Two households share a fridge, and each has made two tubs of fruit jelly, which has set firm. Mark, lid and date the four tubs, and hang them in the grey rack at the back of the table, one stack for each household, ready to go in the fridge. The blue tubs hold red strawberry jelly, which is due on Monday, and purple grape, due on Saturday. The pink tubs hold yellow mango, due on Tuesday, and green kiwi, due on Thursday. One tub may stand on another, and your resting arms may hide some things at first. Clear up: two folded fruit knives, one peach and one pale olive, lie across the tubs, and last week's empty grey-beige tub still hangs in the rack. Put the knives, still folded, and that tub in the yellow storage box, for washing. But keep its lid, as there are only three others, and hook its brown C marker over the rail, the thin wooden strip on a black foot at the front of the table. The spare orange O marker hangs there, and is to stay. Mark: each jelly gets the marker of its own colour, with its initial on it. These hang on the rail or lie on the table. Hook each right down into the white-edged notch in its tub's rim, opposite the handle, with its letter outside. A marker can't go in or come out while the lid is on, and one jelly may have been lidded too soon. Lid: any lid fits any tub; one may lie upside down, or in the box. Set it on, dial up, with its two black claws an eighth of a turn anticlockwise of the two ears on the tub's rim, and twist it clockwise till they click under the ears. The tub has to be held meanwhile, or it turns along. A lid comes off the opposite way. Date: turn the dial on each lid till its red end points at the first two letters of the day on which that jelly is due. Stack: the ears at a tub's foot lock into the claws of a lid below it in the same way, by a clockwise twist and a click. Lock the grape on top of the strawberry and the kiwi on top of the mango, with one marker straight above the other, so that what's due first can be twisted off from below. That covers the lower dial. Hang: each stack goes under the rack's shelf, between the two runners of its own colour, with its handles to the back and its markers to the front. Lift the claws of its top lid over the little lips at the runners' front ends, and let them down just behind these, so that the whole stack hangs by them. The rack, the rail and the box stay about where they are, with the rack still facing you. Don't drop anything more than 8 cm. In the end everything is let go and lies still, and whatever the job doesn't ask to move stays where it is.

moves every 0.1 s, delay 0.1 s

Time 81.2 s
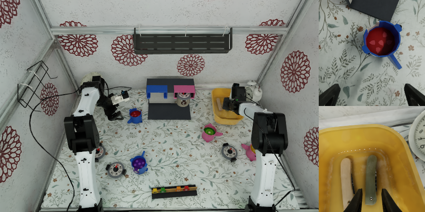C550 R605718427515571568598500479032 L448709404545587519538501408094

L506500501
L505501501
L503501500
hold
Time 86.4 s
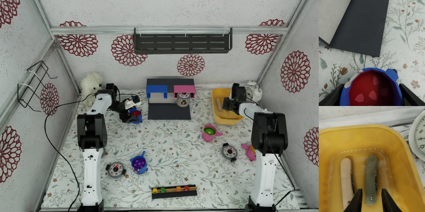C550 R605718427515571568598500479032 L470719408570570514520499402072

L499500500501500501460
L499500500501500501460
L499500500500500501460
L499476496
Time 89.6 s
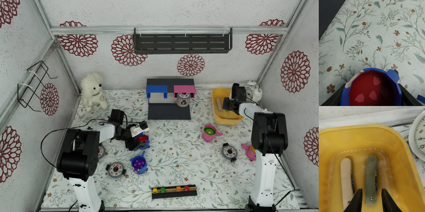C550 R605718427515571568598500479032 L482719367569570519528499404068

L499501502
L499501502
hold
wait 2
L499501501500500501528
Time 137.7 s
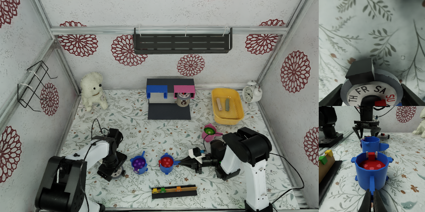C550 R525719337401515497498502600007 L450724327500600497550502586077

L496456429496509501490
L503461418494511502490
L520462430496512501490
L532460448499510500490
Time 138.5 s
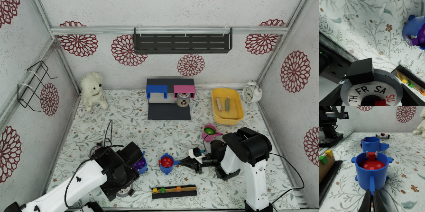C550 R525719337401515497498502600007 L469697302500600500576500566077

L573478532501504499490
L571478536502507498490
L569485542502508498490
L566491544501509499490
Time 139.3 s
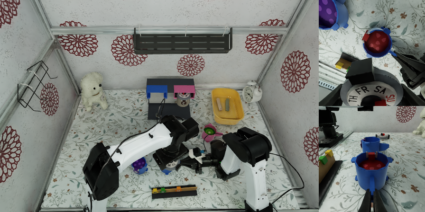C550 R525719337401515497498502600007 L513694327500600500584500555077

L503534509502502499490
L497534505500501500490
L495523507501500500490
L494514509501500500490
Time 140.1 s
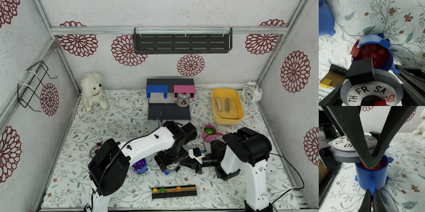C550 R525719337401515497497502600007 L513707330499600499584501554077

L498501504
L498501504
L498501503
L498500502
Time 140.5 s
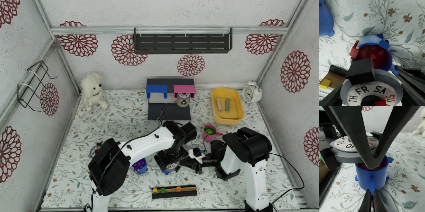C550 R525719337401515497497502600007 L513707330500600499585501553077

hold
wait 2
L495499510
L491498519502501499490
L491503519
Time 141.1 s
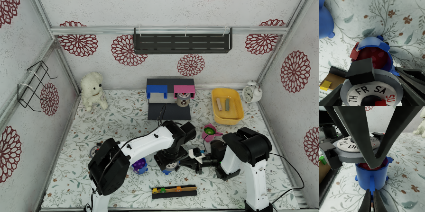C550 R525719337401515497497502600007 L512708331500600499585501553077

L494508515
L498512505500502500490
L499513499
L500510499
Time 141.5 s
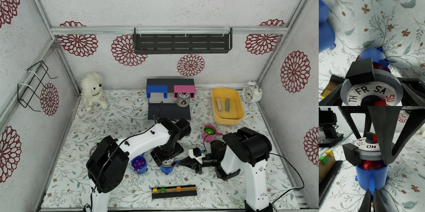C550 R525719337401515497497502600007 L509710335500600500585500553077

L501506500
L502502501
L502501501
L502501500
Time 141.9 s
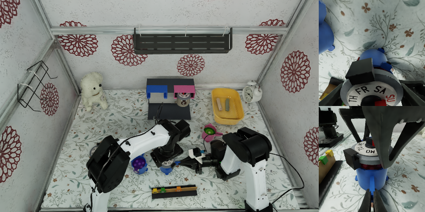C550 R525719337401515497497502600007 L509711335500600500585500552077

hold
hold
hold
hold
hold
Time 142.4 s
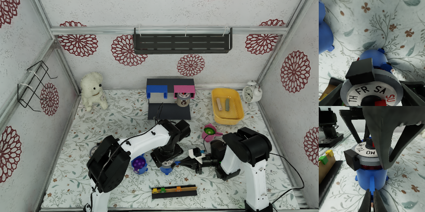C550 R525719337401515497497502600007 L509712335500600500585500552077

hold
L502500500
L502501500
L502501500
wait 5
L501501499
L501502498
L501502498
L500502499
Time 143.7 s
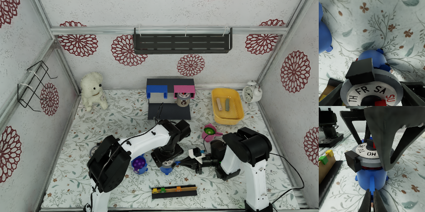C550 R525719337401515497497502600007 L509712336500600500585500552077

L499502499
L499502498
L499502498
L499502498
L499501499
hold
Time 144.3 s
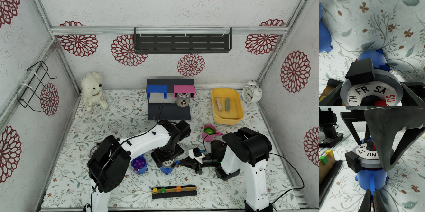C550 R525719337401515497497502600007 L509712336500600500585500552077

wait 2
L501503500
L502505501
L501507500
L499508499
L499505499
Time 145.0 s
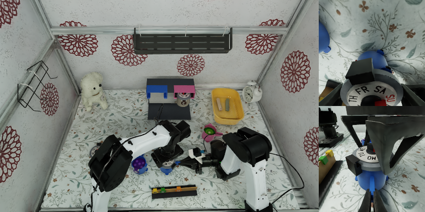C550 R525719337401515497497503600007 L510714335500600499585500553077

hold
hold
hold
L500502501501512500490
L499503502501524501490
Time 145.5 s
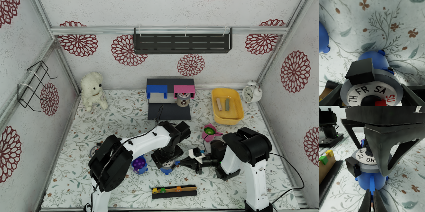C550 R525719337401515497497503600007 L509715335500600499585500552077

L499503501501536501490
L499503501501544501490
L499502501501547501490
L499501501501548501490
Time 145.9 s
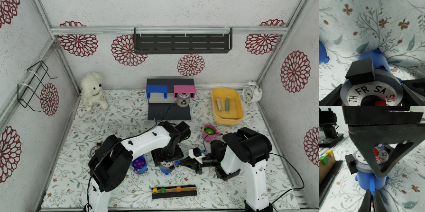C550 R525719337401515497497503600007 L510715336500600500597500526077

L499501500501544501490
L499501500501540501490
L499501500501532501490
L499501501501526501490
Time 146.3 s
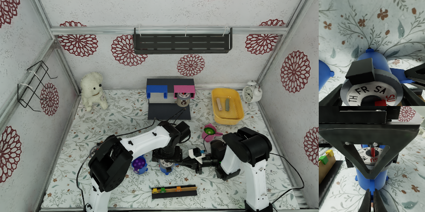C550 R525719337401515497497502600007 L510715336501600500599499488078

L499501501501518501490
L498501501501512501490
L499501501500508501490
L499501501500507501490
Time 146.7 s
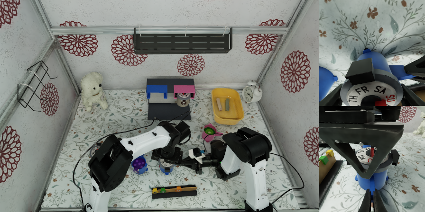C550 R525719337401515497497502600007 L510715336501600500597499476078

L499501501501508501490
L499501501501508501490
L499501501500507501490
L499501501500507501490
L499501501501507501490
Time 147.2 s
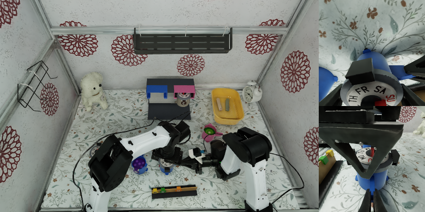C550 R525719337401515497497503600007 L510715336501600500597499475078

L499501500500506501490
L499501499500505502490
L499501498500504502490
L499500498500504502490
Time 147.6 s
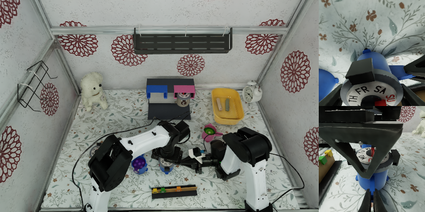C550 R525719338401515498498502600007 L510715337501600500596499473078

L499500498500504502490
L499500498500503502514
L499500498500503501514
L498500497499501501513
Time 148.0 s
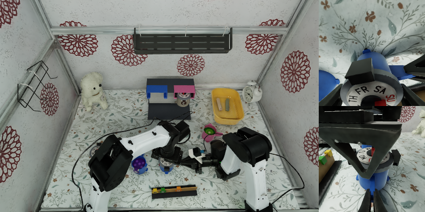C550 R525719338401515498498503600007 L510715336500600500594500466084

L500497502500491498500
L499496505501486497500
L500496506501486497500
L499481503500488498500
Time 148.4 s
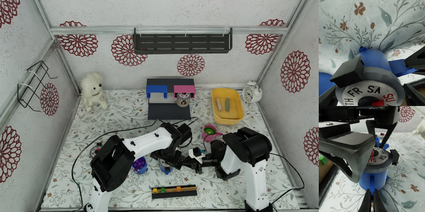C550 R525719337401515497498503600007 L509716335497600499591502458090

L498466500499490499500
L504458500502505497491
L509456502506519494491
L507461500508537491469
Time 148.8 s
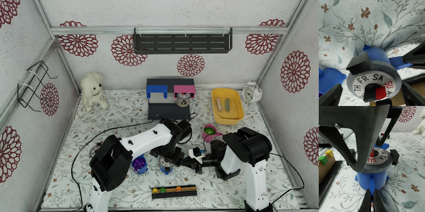C550 R525719337401515497498503600007 L509710336498600499590502456085

L507464500509551488474
L507472501510556486470
L508481501509558485483
L508496501507553485490
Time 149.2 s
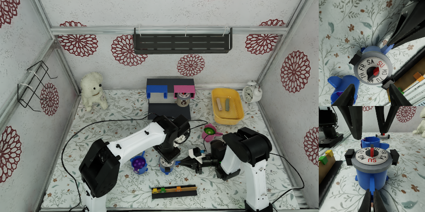C550 R525719337401515497498503600007 L509702337507600506559500419045

L510504501506549485500
L509511500504539488500
L510512500502531490500
L512507502503519491500
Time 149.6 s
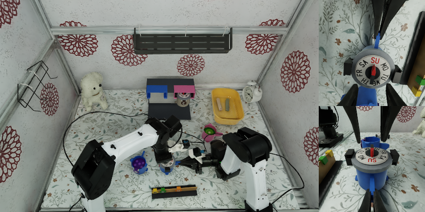C550 R525719337401515497498503600007 L507706336515599501515499401040

L513504502502511492500
L512504500501504493500
L511503499499499494500
L509502498498497494500
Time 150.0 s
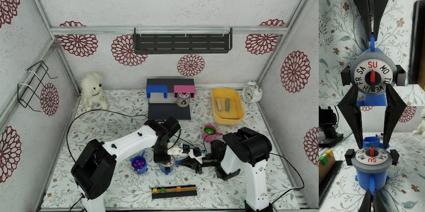C550 R525719337401515497497503600007 L508708337518598502499502400040

L510499498498496494500
L509499498498496495500
L509498499498495495500
L509498498498495495500
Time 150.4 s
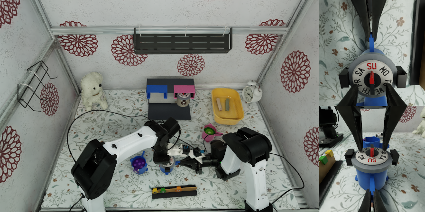C550 R525719337401515497497503600007 L508709337518598502497502400040

L509498498498495495500
L508498498498496496500
L506498499498496497500
L504498499499498498500
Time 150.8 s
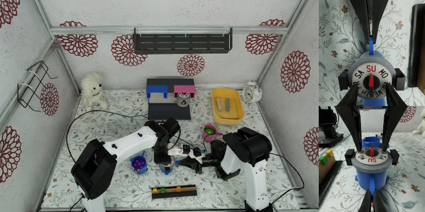C550 R525719337401515497497503600007 L509709336521598500500501400040

L502498500
L501498500
hold
hold
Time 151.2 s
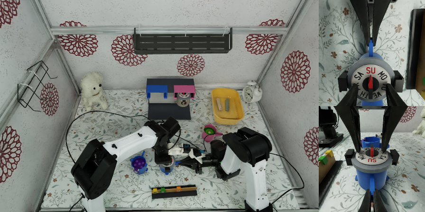C550 R525719337401515497497503600007 L510709336522598500502499400040

L500499501501500500460
L500499501501500500460
L500499501501500500482
L500499500500500500495
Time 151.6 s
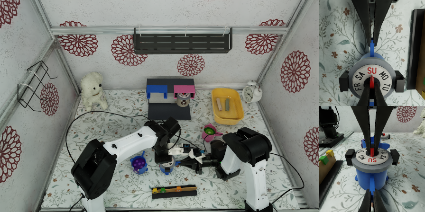C550 R525719337401515497497503600007 L510709336522598500502500400005

L500499500500500500495
L500499500500500500495
L499497498500515500495
L498495496499530500495
L498494495499547501495
R500501502 L497495497499558501495
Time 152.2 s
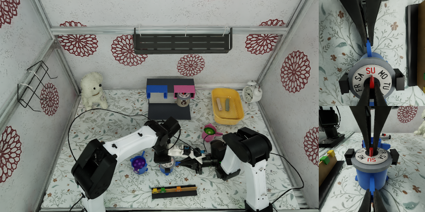C550 R525719337401515496496503600007 L510709336522598497487500401005

R500502503 L498496499499558500495
R500502503 L499496500499553499495
R500502503 L501497502500542498495
R500502502 L502498503501532497495
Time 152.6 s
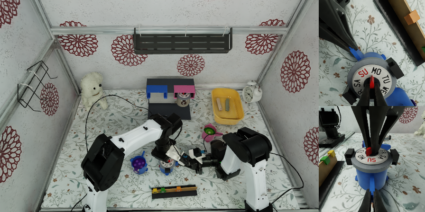C550 R525719337401514496496502600007 L511708336516598487441499419005

R500501502 L501499502500522498495
L501500501499515498495
L501500501499510499495
L501500500499506499495
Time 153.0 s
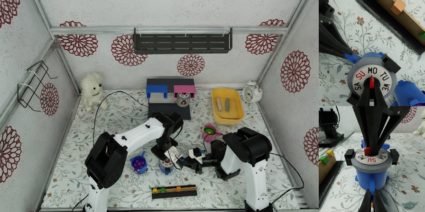C550 R525719337401515497497502600007 L511709336514598484425500434005

L501500500498504499495
L501500500498503499495
L501500500498502500495
L501500500498502500525
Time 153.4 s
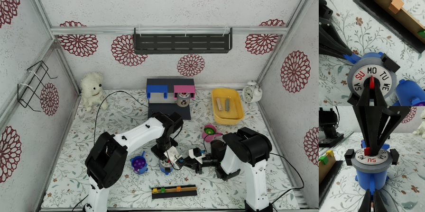C550 R525719337401515497497502600007 L511709336514598484423501436005

L501499500498501500525
L501499499498501500519
L497503497
L496505496498500502500
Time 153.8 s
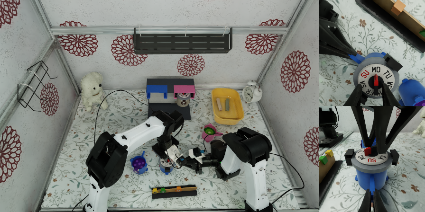C550 R525719337401515497498503600007 L512707337516597484422503437029

L496505497
L491486501500494502500
L485468503502489503500
L478462506504477504518
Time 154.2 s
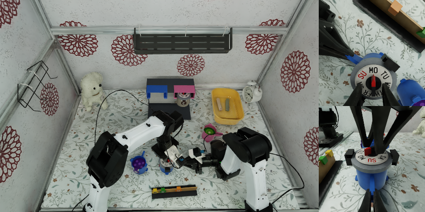C550 R525719337401515497498503600007 L511707337515597482423500436029

L474460509508466504518
L464466507510455505533
L456476505510447506524
L450488502508443507535
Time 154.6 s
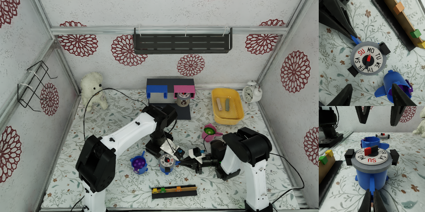C550 R525719337401515497498503600007 L503698338515598490446500416063

L451493504508442508523
L453498505508442507515
L455501505508442507500
L464508505506448505500
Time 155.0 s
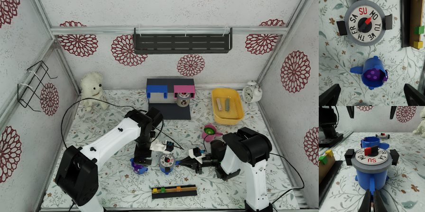C550 R525719337401515497498503600007 L487697336508600498496498400093

L473514506506454503500
L485523506504467503500
L491530505502479504500
L497521507503488503500
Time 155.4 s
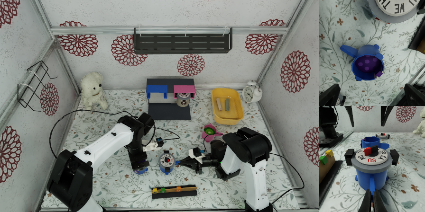C550 R525719337401515497498503600007 L478704333503600498536497407094

L498514509504493503500
L499506509505495502500
L498502508505496501500
L498502507505497502500
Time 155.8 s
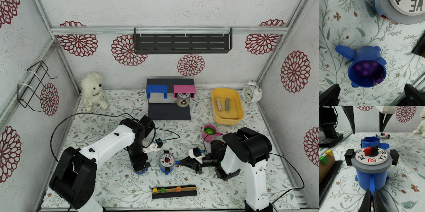C550 R525719337401515497498503600007 L478708333502600496541496409094

L497502507505498502500
L497502506505498502500
L498501505504498501500
L499499504503499501500
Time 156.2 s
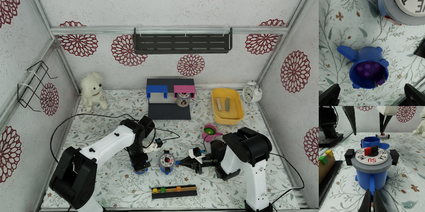C550 R525719337401515497498503600007 L478709334501600498543498410094

L500498503
L500498502
L500498501
L501498500
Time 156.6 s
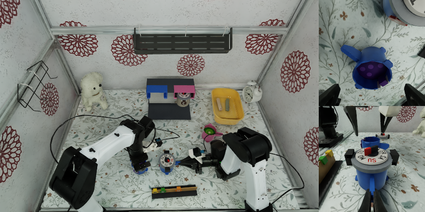C550 R525719337401515497498503600007 L477709335500600500544500410094

L501498499
L501498500
L501498500
L500498500
L501498500
L501498500
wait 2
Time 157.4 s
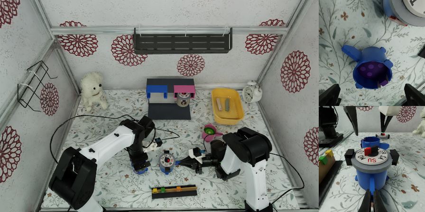C550 R525719337401515497498503600007 L478709335500600500544500410094

L502509503502499498500
L504519507503499497500
L503527505502499498500
L501530502
L499527500499500501500
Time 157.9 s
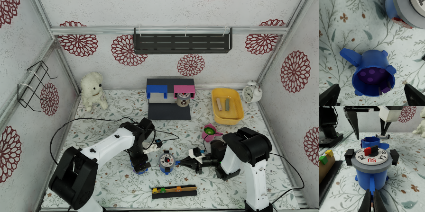C550 R525719337401515497498503600007 L478712336502600503544502410094

L498525497497500502500
L498519498497500502500
L498514498
L498511498
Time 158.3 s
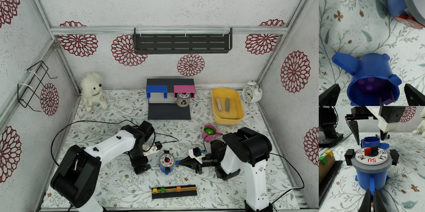C550 R525719337401515497498503600007 L478716335501600502544501410094

L498511498
L498511497
L498511497
L498509497
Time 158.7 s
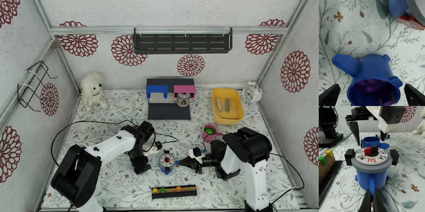C550 R525719337401515497498503600007 L478717335501600502544501410094

L499506499
L500502500
hold
hold
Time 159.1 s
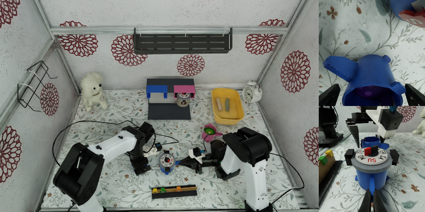C550 R525719337401515497498503600007 L477719335500600500544500410094

hold
L499500499500500500460
L499500499500500500460
L499500500500500500460
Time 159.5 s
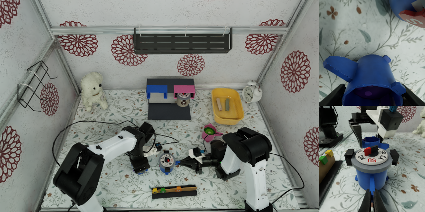C550 R525719337401515497498503600007 L477719335500600500544500410072

L500500500500500500460
L500500500500500500460
L500500500500500500460
L497481495500502500490
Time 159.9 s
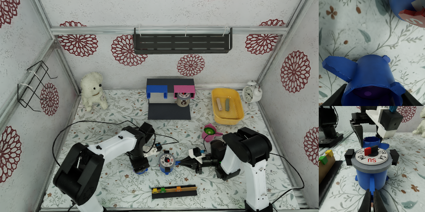C550 R525719337401515497498503600007 L477719335500600500544500410068

L494463491499504501490
L491448478499509501490
L491438470501514499490
L495440465502517499490
L498447463500519500490
